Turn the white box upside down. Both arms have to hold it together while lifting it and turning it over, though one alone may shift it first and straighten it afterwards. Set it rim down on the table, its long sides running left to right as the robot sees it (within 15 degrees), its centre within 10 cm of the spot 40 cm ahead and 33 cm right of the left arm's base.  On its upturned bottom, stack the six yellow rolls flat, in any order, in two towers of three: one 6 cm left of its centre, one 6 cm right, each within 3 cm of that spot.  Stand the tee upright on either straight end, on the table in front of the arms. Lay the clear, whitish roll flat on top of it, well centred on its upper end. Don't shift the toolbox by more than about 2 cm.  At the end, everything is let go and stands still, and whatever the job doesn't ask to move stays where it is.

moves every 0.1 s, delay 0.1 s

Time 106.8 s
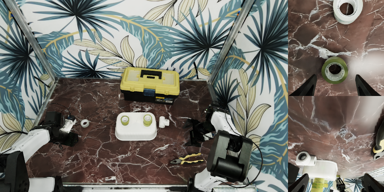C551 R557702345450586508496507400089 L406715347508595530597499477069

L500509504
L500507501
L501507499
L501508497
L501508496
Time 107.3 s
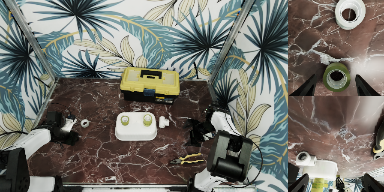C551 R557702345450586508496507400089 L405716349508594533597500477069

L500507497
L500504499
hold
hold
hold
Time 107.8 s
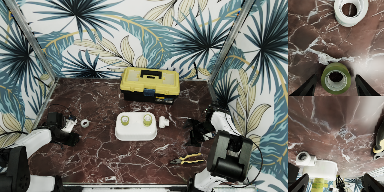C551 R557702345450586508496507400089 L405718348508595531597499477069

hold
L500500499500499500492
L500500499500499500492
L500500499500499500484
L499499500500500500484
L499499501501500500484
